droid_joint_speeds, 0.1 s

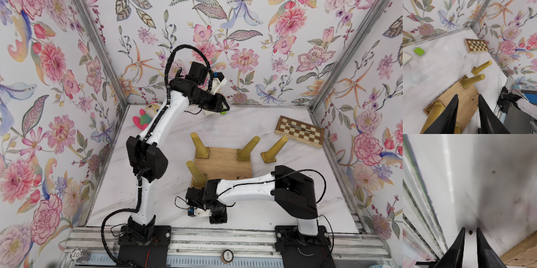R joints 77 115 76 -58 2 -16, 78 13 14, 0 -14 -99, 100 4 0, 21. L joints -26 120 132 -62 34 -4, 418 -8 299, 24 -73 -64, -63 -62 47, 34. Camera -148 75 858, 61 1 -79, 0 -100 -1

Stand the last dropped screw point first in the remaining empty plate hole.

[0.01, -0.05, -0.01, 0.01, 0.00, 0.01, 0.78, 0.00, 0.00, 0.00, 0.00, 0.00, 0.00, 0.64]
